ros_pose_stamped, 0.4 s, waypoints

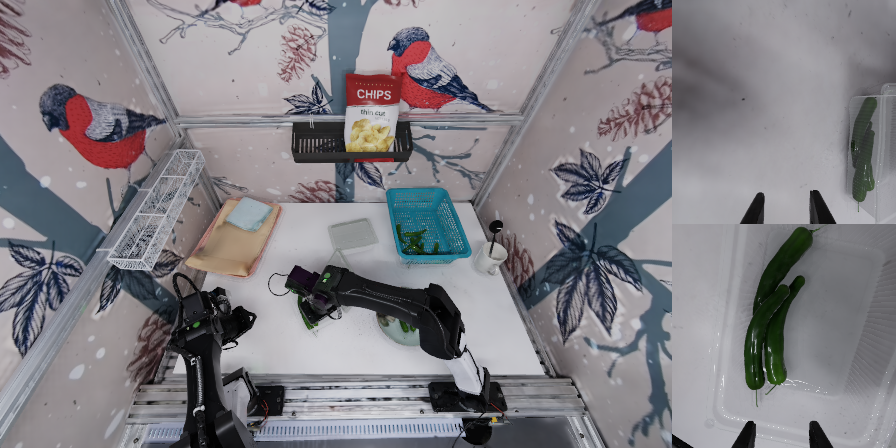R 214 113 93, 14 17 -98, 58 -81 -6, 27. L 196 316 89, 50 -29 -82, 35 -80 49, 26. Camera -107 60 898, 64 -1 -77, -2 -100 0
right_pose: {position: {x: 0.2139, y: 0.1131, z: 0.0926}, orientation: {x: -0.948, y: -0.301, z: -0.090, w: 0.059}}
right_gripper: {position: 0.0271}
left_pose: {position: {x: 0.1961, y: 0.3156, z: 0.0889}, orientation: {x: 0.923, y: 0.237, z: 0.216, w: 0.212}}
left_gripper: {position: 0.0260}

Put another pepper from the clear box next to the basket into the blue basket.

right_pose: {position: {x: 0.2216, y: 0.1296, z: 0.0297}, orientation: {x: -0.948, y: -0.296, z: -0.070, w: 0.098}}
right_gripper: {position: 0.0265}
left_pose: {position: {x: 0.1962, y: 0.3157, z: 0.0890}, orientation: {x: 0.923, y: 0.237, z: 0.216, w: 0.212}}
left_gripper: {position: 0.0261}
